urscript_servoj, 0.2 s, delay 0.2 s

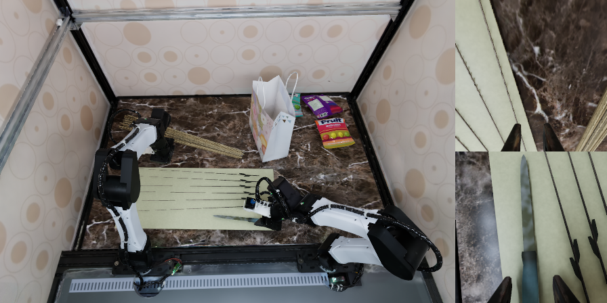R joints 44 70 24 -14 -19 -29, 145 -83 36, 10 57 -82, 98 -19 -1, 41. L joints -7 111 80 -52 2 -84, 378 256 61, 12 -6 -99, 97 -22 13, 21. Camera -172 27 985, 53 -1 -85, -1 -100 0
servoj([0.7758, 1.2252, 0.4206, -0.2450, -0.3341, -0.5059]) # right
rq_move(143) # right
servoj([-0.1154, 1.9374, 1.3915, -0.9160, 0.0406, -1.4621]) # left
rq_move(199) # left

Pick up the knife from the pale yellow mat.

servoj([0.7794, 1.2572, 0.3887, -0.1555, -0.3679, -0.5327]) # right
rq_move(145) # right
servoj([-0.0962, 2.0282, 1.3826, -0.9616, 0.1374, -1.5698]) # left
rq_move(200) # left
